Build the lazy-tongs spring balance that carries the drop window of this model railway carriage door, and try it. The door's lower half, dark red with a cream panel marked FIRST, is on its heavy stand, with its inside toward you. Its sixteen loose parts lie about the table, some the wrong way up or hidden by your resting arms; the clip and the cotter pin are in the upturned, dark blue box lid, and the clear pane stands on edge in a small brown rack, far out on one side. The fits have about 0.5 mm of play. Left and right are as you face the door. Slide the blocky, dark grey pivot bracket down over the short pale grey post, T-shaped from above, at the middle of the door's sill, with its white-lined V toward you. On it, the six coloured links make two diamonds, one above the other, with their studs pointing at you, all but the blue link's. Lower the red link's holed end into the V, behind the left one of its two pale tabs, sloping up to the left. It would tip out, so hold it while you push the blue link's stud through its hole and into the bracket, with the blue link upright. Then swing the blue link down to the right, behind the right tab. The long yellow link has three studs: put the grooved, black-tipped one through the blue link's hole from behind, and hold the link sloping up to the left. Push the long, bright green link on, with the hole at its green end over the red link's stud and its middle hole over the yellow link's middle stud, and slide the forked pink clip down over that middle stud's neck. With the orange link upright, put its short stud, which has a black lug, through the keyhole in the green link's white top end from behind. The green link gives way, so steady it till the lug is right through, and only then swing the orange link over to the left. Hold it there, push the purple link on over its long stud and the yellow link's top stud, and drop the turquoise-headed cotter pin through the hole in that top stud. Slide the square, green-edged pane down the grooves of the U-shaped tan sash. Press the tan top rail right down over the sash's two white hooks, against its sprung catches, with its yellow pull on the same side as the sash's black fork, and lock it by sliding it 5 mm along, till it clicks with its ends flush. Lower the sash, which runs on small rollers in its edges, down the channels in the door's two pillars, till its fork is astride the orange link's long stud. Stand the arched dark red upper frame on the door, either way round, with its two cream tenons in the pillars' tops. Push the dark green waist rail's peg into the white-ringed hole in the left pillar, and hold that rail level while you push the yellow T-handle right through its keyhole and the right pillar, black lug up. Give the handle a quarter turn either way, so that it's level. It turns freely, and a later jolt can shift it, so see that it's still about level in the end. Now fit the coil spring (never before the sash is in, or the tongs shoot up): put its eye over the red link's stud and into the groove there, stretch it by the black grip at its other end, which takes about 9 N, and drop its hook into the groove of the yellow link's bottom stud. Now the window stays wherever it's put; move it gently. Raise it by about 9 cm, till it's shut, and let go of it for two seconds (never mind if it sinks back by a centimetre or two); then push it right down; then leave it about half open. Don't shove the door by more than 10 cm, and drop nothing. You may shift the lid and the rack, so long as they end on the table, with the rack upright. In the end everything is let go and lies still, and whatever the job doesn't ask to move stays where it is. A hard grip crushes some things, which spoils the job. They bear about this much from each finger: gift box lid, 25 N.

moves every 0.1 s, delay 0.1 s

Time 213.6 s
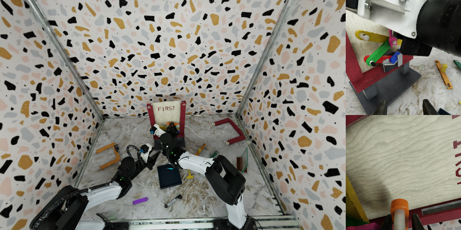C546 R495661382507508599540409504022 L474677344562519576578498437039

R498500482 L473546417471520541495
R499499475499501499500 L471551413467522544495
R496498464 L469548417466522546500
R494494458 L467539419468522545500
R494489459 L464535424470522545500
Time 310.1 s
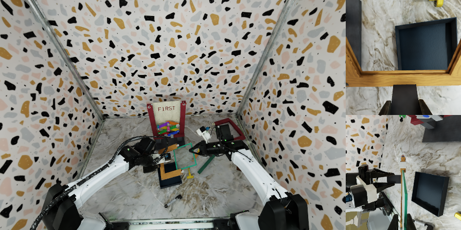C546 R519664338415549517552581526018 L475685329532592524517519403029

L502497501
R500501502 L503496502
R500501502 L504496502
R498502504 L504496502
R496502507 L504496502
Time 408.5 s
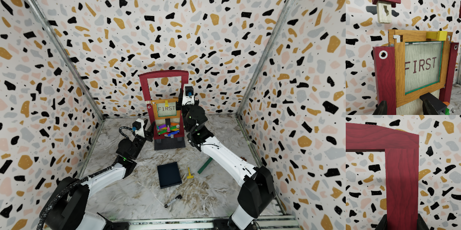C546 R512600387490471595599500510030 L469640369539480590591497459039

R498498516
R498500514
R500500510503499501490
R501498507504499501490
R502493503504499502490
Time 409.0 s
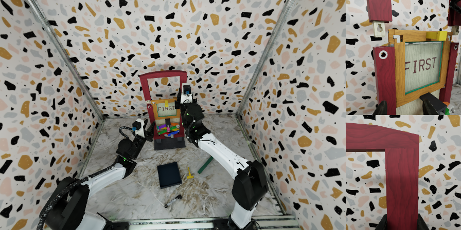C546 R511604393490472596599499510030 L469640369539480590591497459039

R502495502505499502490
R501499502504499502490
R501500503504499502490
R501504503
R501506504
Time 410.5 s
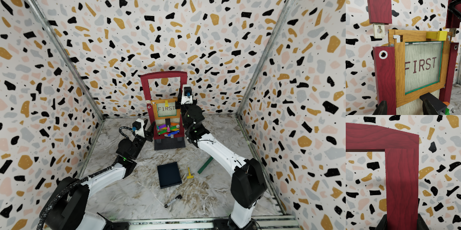C546 R512605394490468594599500511030 L469640369539480590591497459039

R501498499
R501498500
R500498500
hold
R501498500
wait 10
R499499499
R499499499499499500490
R498501498
R497502497
R497502496498499500490
R497503496
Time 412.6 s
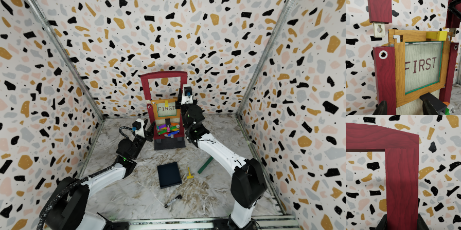C546 R512605394490469594599501511030 L469640369539480590591497459039

R499504497
R499503496
R499503496
R500503496
R500503496
R500504496
R500504496
R500503496
R500500496
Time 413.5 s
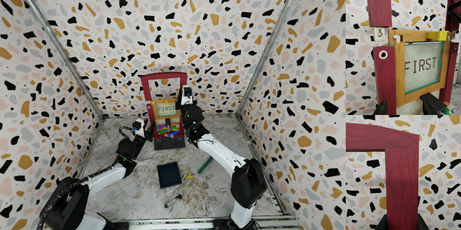C546 R512607394489470595599501512030 L469640369539480590591497459039

R500496496
R500496496
R500497497
hold
hold
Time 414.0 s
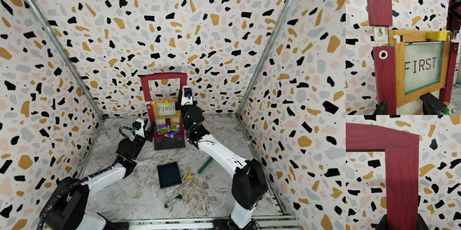C546 R511606393489470595599501512030 L469640369539480590591497459039

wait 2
R500502501
R500503501
R501503500
R501503500
hold
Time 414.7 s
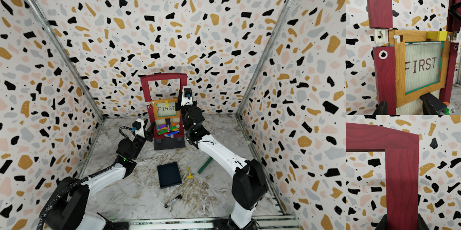C546 R511607393489471595599501512030 L469640369539480590591497459039

R502499500
R502500500
hold
hold
R502500500
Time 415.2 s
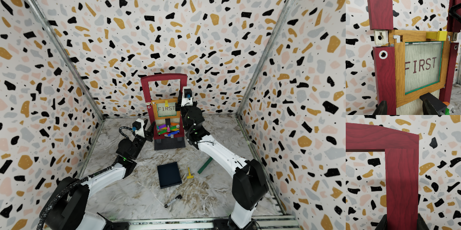C546 R512607393489471595599501512030 L469640369539480590591497459039

R501501501
hold
R501501501
R501502501
R501502501
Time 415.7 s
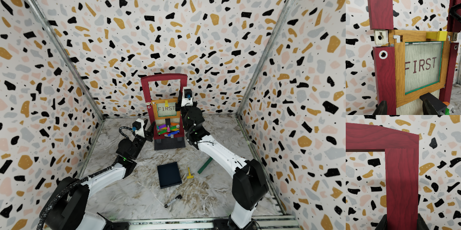C546 R512607393489470595599501512030 L469640369539480590591497459039

R501502501
R500502501
R500503501
R500503501
R500503501
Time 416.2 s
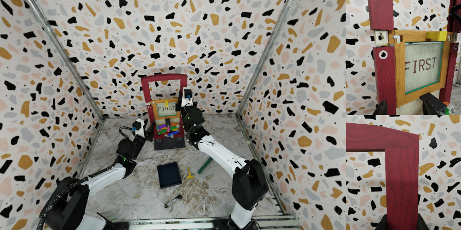C546 R512608393489470595599501512030 L469640369539480590591497459039

hold
R499501500
R499502500
hold
R500502501
R500503501
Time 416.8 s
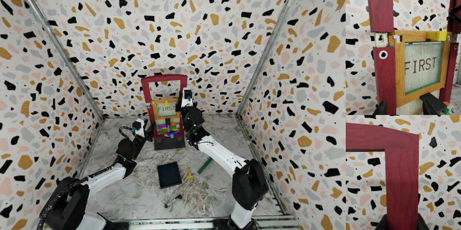C546 R512608393489470595599501512030 L469640369539480590591497459039

R500503501
R500503501
R500504501
R499505501
R499506501
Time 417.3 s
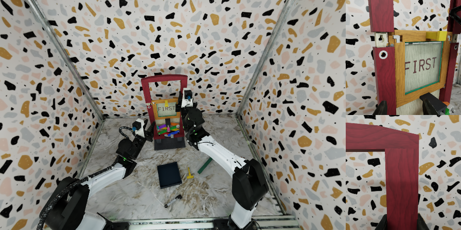C546 R512608392489469595599501512030 L469640369539480590591497459039

R499506501
R499508502
R499509502
R499510502
R498512503
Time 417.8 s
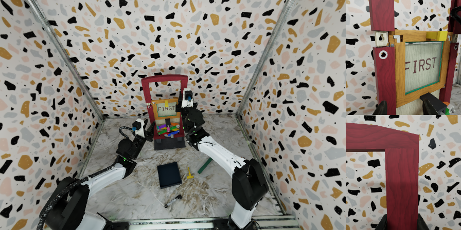C546 R512608392489468594599502512030 L469640369539480590591497459039

R498513503
R498515503497500498490
R498516504497500498490
R498517504496501498490
R498518505496501498490
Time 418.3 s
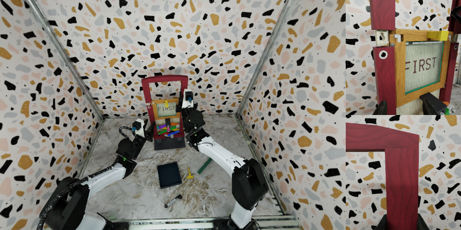C546 R512608392489466593599503513030 L469640369539480590591497459039

R498519505495501497490
R497519505495501497490
R497519505495501498490
R497519506495501498490
R497519506495500498490
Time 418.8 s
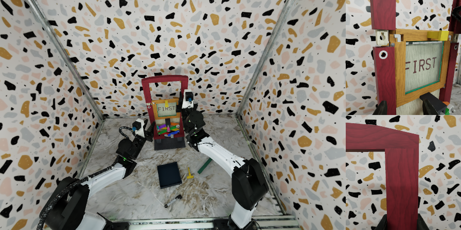C546 R512608391489465593599502513030 L469640369539480590591497459039

R497519506494500497490
R497519506494500497490
R497519506494500498490
R497519506494500498490
R497517506494500498490
R497516506494501497490
R497512506494501497490
R497509506494501497490
R497505506494501497490
R498502506494501497490
R498500506495501498490
R498498504496501498490
R498497504497500499490
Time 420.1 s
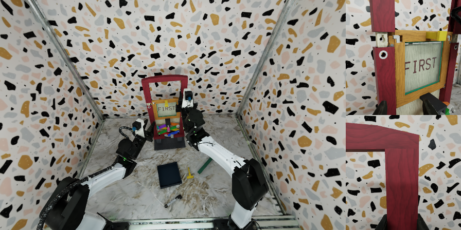C546 R512608392489468594599501512030 L469640369539480590591497459039

R498496503
R498497502
R499497502
R499497502
R499496502
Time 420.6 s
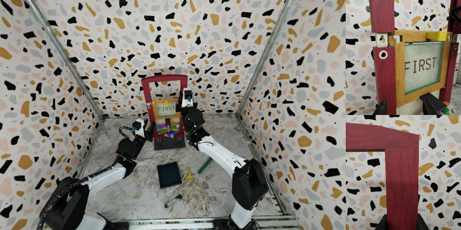C546 R512608392489469594599501512030 L469640369539480590591497459039

R499497502
R499498501
hold
hold
hold
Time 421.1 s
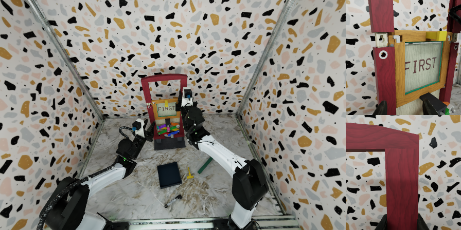C546 R512608393489471595599500512030 L469640369539480590591497459039

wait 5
R500500501
R500501501
hold
R501502501
R501502501501501500490
R501502500
R501503500
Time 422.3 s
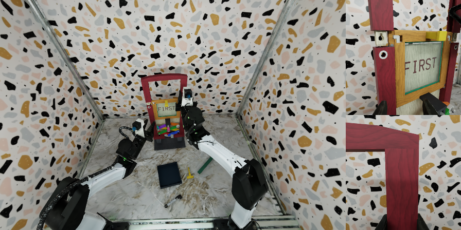C546 R512608393489470595599501512030 L469640369539480590591497459039

R501504500
R501505501
R500506501
R500507501
R500508501
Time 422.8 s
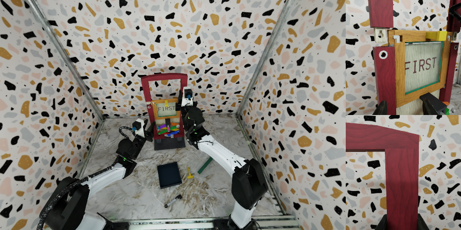C546 R512607393489468594599502512030 L469640369539480590591497459039

R501507501
R500508501
R500509501
R500509501
R499507501
R500504500
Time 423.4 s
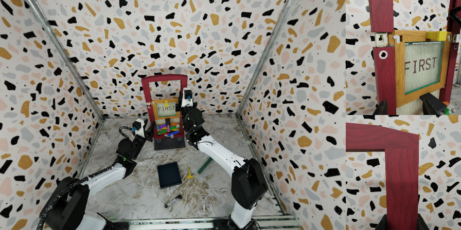C546 R512608393490469594599501511030 L469640369539480590591497459039

R500505501
R499505501
R499505501
R499506501
R499507501
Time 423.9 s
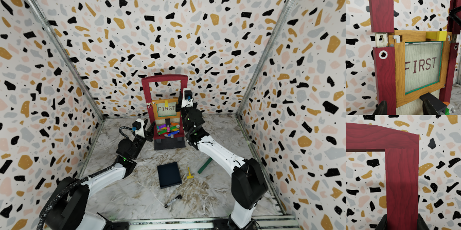C546 R512609393490468594599501511030 L469640369539480590591497459039

R499507501
R499507501
R499506502
R499506502
R499506502
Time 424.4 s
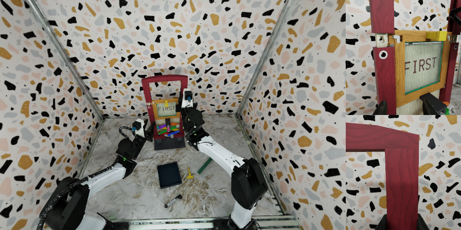C546 R512609393490468594599501511030 L469640369539480590591497459039

R499506502
R499506502
R499506502
R499506502
R499506502
R499506502
R499506502
R499506502
R499505502
R499505502
R499505501
R499505501
R499505502
R499505502
R499505501
R499505501
R498505501
R497506501
R497506501498499498490
R496506501498499498490
R496507502497499498490
R496508502497499498490
R496508502497499498490
R496509502496500497490
R496510503496500497490
R496510503496500497490
R495510503496499497490
R495510503496499496490
R495511503496499496490
R495511503496500496490
R496511503496500496490
R495512503496500496490
R495513503496500496490
R495514503496500496490
R495514503495499496490
R494515503495499496490
R494515503495499495490
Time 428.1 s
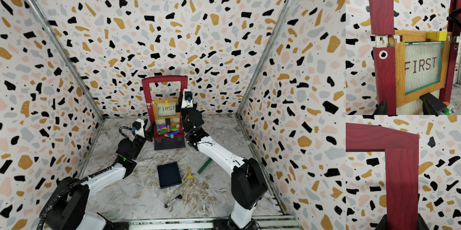C546 R512610393490468594599502511030 L469640369539480590591497459039

R495516504495500495490
R495516504495500495490
R495516504496500495490
R495517504496500494490
R495518503496500494490
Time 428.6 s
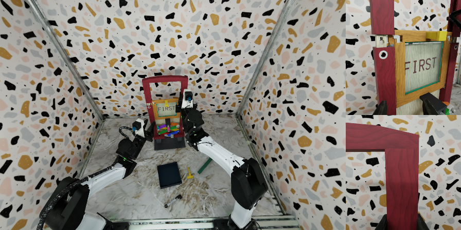C546 R512610393491469595599503511030 L469640369539480590591497459039

R495518503497500494490
R496510501499500496490
R497509501
R497509501
R496508501
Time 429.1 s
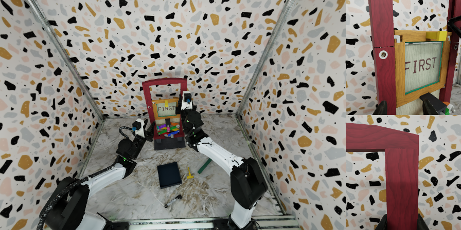C546 R512614393490471595599501511030 L469640369539480590591497459039

R496508501
R496508501
R496507501
R496507501
R496507502
R497507502
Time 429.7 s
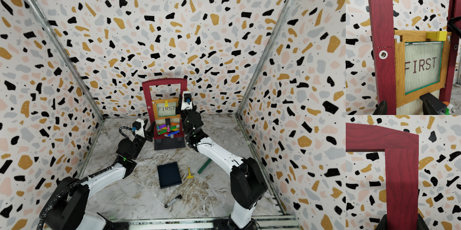C546 R512614393490470595599501511030 L469640369539480590591497459039

R497507502
R497506502
R498505501
R498505501
R498505501
R498505501
R499503501499500499490
R501502501
R501502501500500499514
R500502501500500499514
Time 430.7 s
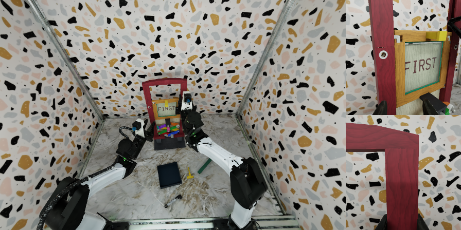C546 R512614393490471595599500511031 L469640369539480590591497459039

R501500501500500500511
R502492499502499503500
R502492499502499504500
R502492499502499504500
R502493499502499504500
R502493499502499504500
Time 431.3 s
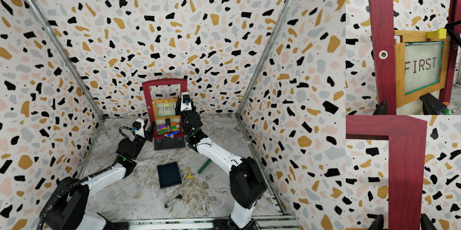C546 R512616393490472596599497510042 L469640369539480590591497459039

R501493499501499503500
R501494499
R501494499
R501494499
R501494499
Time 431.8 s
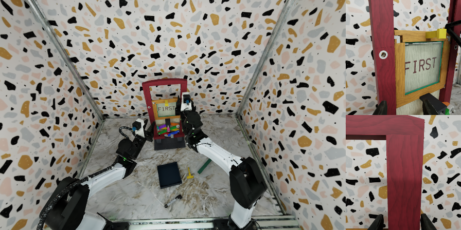C546 R511616393489473596599499511042 L469640369539480590591497459039

R501494499
R501495499
R502495499
R501495499
R501495499
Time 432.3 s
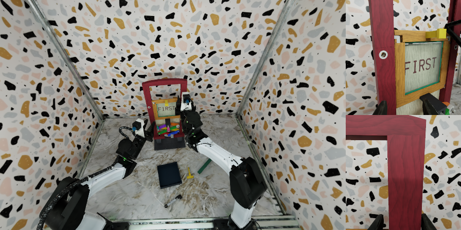C546 R511616394489473596599499511042 L469640369539480590591497459039

R501495498
R501495498
R501496498
R501496498
R502496499
R502496499
R501496499
R501496498
R501496498
R501496499
R501496499
R501496499
R501497499
R500496495
R500496491
R503497482
R505499473499500500500
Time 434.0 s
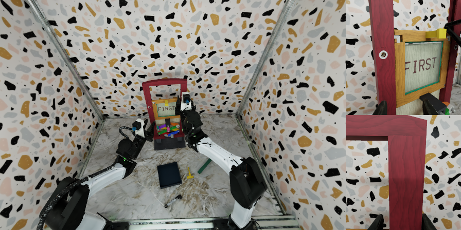C546 R511616393489473596599499512042 L469640369539480590591497459039

R511510462492501499500
R518517457486501499500
R533532452475503499500
R546545450466505500500
R551557448459506499500 L499501501499499500500
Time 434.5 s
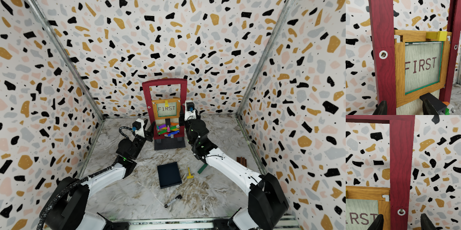C546 R516623378485490598599497514042 L469640369539480590591497459039

R552566446454505498500 L499502501
R552573446451505497500 L504515497491496502500
R550577443449503496500 L510528493484493503500
R546573441449502497500 L521546481473489505500
R543564439451501499500 L528558470466486507500
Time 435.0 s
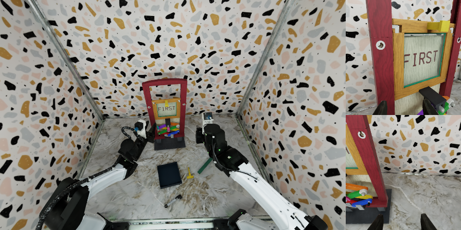C546 R536641358491542590600500510042 L471644368537488592593495463039

R541558438452502500500 L531566463460484508485
R539556437452501500500 L529568461458482509485
R538555438452501499500 L526566460458481509492
R536556441451500499500 L526570458457481510500
R534557446452500498500 L524577456456481513500
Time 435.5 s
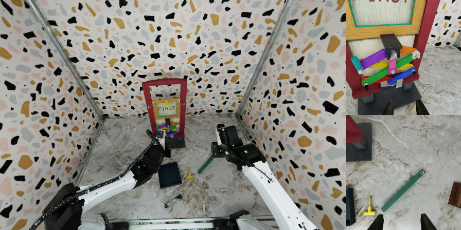C546 R555662338496585552600503503042 L492661352528532591596487475025

R532554449454499498500 L522578453455481514500
R523541460464498499500 L520573451456481515500
R517531469472498499500 L520569449457481515500
R509518479483497500500 L522565449458484514500
R504511486490498500500 L523562448459486514500
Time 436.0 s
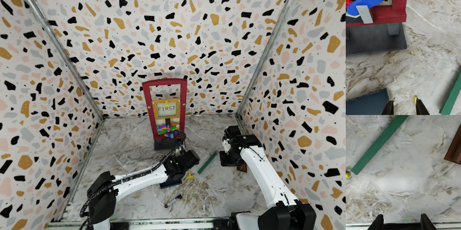C546 R566679326499600508600501499042 L513683339511574566599488497025

R502506489494498500500 L518550458467489511500
R501505491495499500500 L513539468475491509500
R501505492496499499500 L498525477484494508500
R502505493496499499500 L491515484490496507500
R502505494496499499500 L486510487493497507500
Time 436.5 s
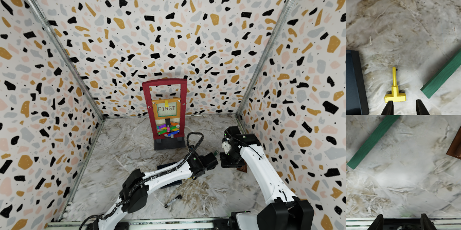C546 R567680324499600503600501500042 L526696330503591541599493509025

R501503496 L489508490495498506500
R501502498 L491507493497499506500
R501501499 L493507494498500505500
L495507496498500504500
L497505498
